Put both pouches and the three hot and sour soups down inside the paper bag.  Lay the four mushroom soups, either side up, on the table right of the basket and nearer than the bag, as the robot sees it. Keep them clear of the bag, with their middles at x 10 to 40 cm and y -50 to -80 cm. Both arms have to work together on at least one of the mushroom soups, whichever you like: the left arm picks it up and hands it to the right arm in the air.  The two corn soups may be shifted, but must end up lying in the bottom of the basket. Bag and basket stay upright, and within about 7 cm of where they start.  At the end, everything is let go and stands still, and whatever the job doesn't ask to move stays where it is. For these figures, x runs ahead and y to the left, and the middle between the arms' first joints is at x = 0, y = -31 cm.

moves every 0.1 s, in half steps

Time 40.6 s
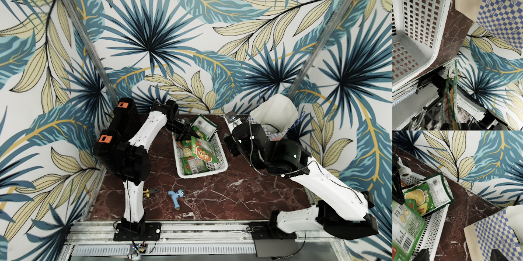C552 R537616344485547587585462535056 L507657362586547481550424541009

R472514453503484480505 L494460479461488488492
R462518442503480477500 L494460479458488488492
R463522444502476476500 L492460474455488487492
R472522453504480475500 L492462471455488487492
R477522461502482476500 L492462471456488489492
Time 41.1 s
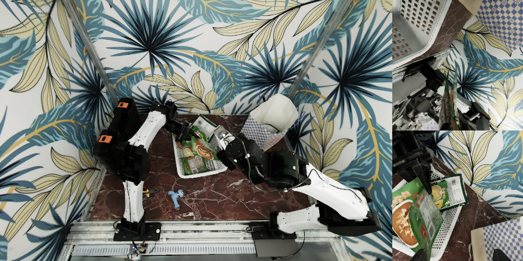C552 R528619332474548584574454550059 L507656360589541477546432557009

R485518470502488479500 L492462474464490488492
R489518477502488479500 L492458480475492488492
R491518481502488479500 L492458483482494490492
R489518483502488479500 L493458484487494493492
R489520486501488480500 L493458484489496491492
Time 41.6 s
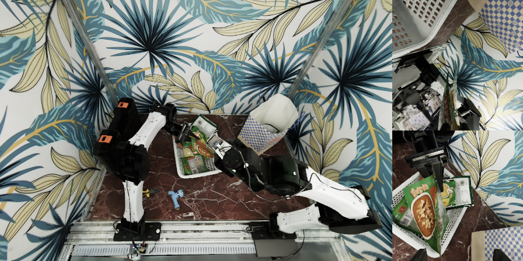C552 R525620327469549581565449556059 L507656359590537476543438565009

R489520486501488480500 L493458487490496493492
R489522488499490482500 L493460487493496493493
R486524491496480476500 L496466490497498494493
R485528495495472469500 L499474493
R487526498494474470500 L500488497
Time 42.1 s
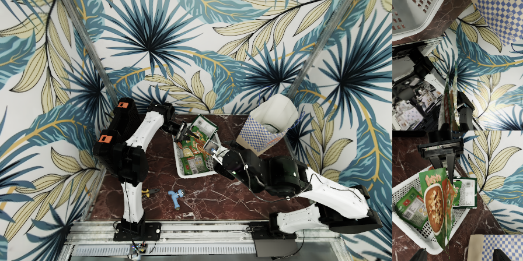C552 R523622325465553577553443563059 L506650357591533476540439568009

R492522500495484477500
R493516498496492484500 L501504504
R493510501499496490500 L501504504
R494508503499498493500 L501506504
R494506503497500494500 L501506504
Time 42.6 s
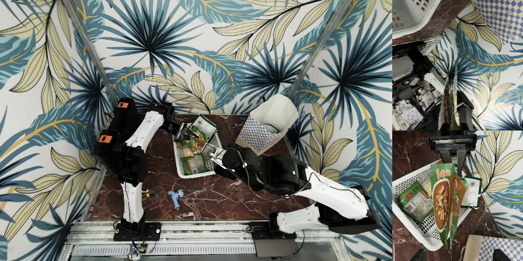C552 R523623325464556574545441567059 L506650357591533476540439568009

R496506504 L500506503
R497504503 L500506503
L500506503
L500506503
L500506503
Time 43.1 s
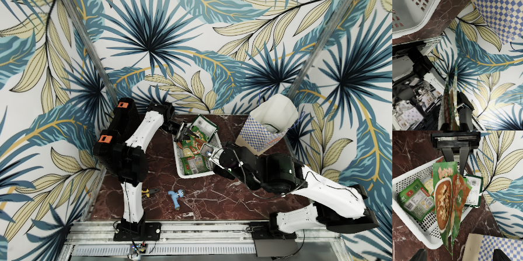C552 R522624325465558574544441567059 L506650357591533476540438568009

L500508503
L500508503
L500508503
L500506503
L500506503
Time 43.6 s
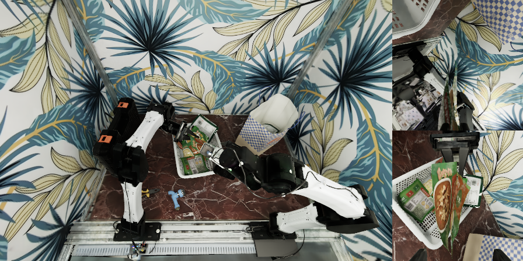C552 R522624325465558574545441567059 L506650357591533476540438568009

L500506503
hold
hold
hold
hold
R473508503507512496489
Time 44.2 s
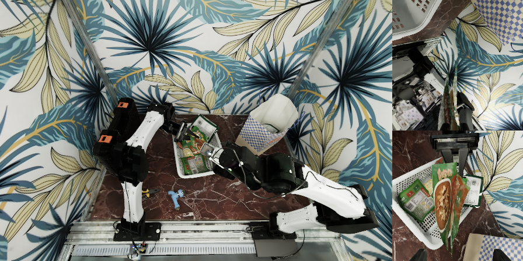C552 R522624325465558574545441567057 L506650357591533476540439568009

R445516506513522493489
R438520507516526491494
R436526511520532489489
R449518516523536492489
R460504516523534495493
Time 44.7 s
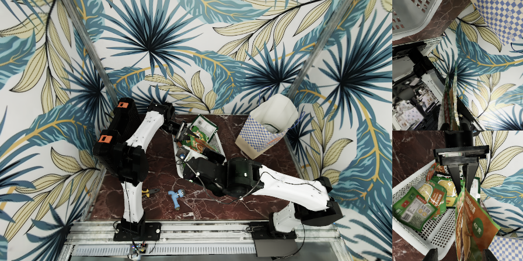C552 R506630327480553582550434555039 L506650357591533476540439568009

R478510526518526496500
R496512534513518496500
R506508538511512497500
R505508531509508497500
R501514527507504496500
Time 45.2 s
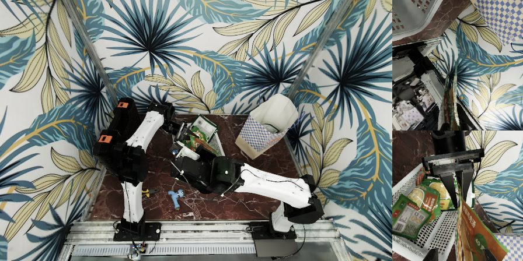C552 R503632332488549586555432547039 L506650357591533476540439568009

R499514523506502495500
R499514523506500495500
R501512521506500495500
R501512518506500495500
R500508517
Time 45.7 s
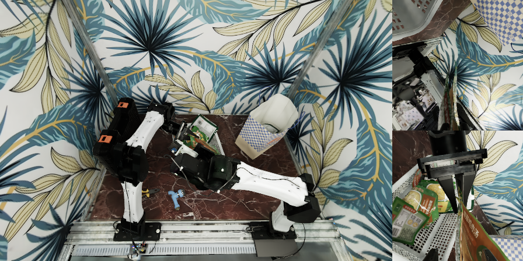C552 R503635336489548587555430546039 L506650357591533476540439568009

R501506516
R503504511
R503506506
R504504502
R504506502500498494462
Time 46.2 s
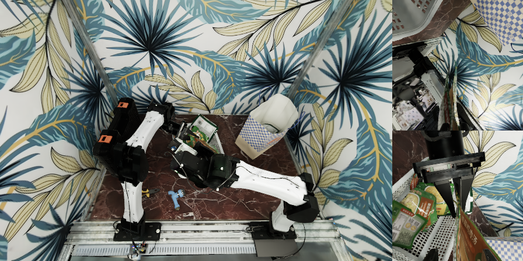C552 R502635338489547587555430545028 L506650357591533476540439568009

R506506500500498494462
R506504500500498497484
R508500500
R508500500
R508498500 L502498496
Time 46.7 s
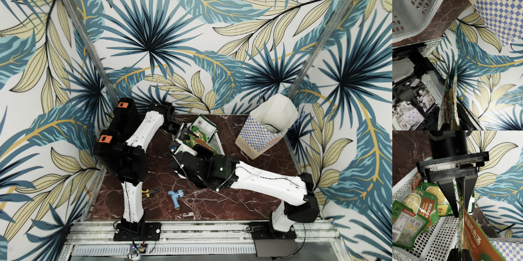C552 R502636338488547587555430546002 L506651358591533476540438568009

R508498500 L502498496
R508498500 L502498496
R508498500 L502498496
R508498500 L502498496
R508498500
R508498500
R507498502
R506496500
R504496502
R504496502
R504496502
R504498502
R504498502
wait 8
R501496501
hold
hold
hold
L497506506501500501506
